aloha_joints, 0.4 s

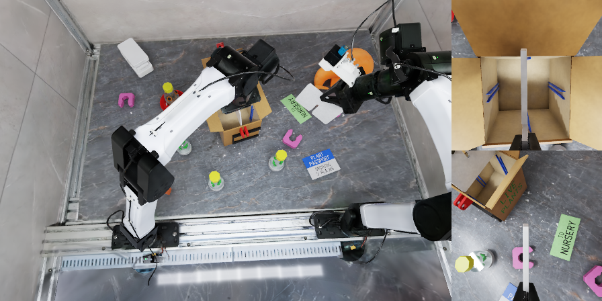R joints 0 83 80 -66 -31 -41, 315 -217 238, 30 52 -80, 75 -65 -15, 4. L joints -46 118 117 -76 -15 -60, 342 17 195, 34 2 -94, 26 -96 8, 3. Camera -21 53 804, 34 0 -94, -5 -100 -2
[-0.799, 2.061, 2.043, -1.332, -0.259, -1.048, 0.04, 0.003, 1.454, 1.388, -1.153, -0.549, -0.715, 0.04]

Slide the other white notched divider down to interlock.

[-0.825, 2.109, 1.950, -1.244, -0.310, -1.072, 0.00, 0.003, 1.454, 1.388, -1.153, -0.549, -0.715, 0.00]
